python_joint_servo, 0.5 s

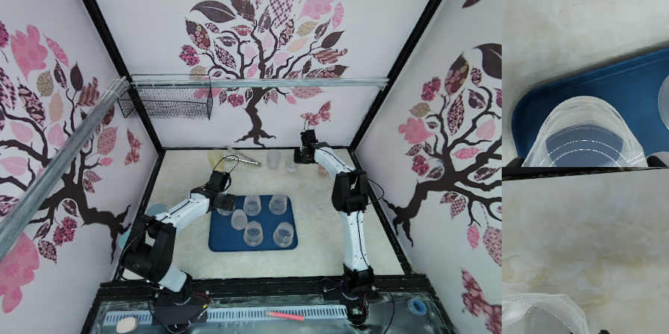R joints 10 137 120 -39 4 12, 591 -218 81, 55 2 -83, -5 -100 -6, 10. L joints -25 89 54 -25 -2 -6, 344 168 88, 48 -15 -86, -29 -96 0, 71. Camera -132 69 878, 64 -2 -76, -3 -100 1
right.servo_j([0.173, 2.398, 2.093, -0.686, 0.065, 0.214])
right.gripper.move(0.010)
left.servo_j([-0.433, 1.551, 0.948, -0.440, -0.041, -0.097])
left.gripper.move(0.071)

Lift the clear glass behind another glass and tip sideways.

right.servo_j([0.176, 2.357, 2.061, -0.721, 0.066, 0.216])
right.gripper.move(0.000)
left.servo_j([-0.432, 1.535, 0.969, -0.512, -0.036, -0.095])
left.gripper.move(0.086)
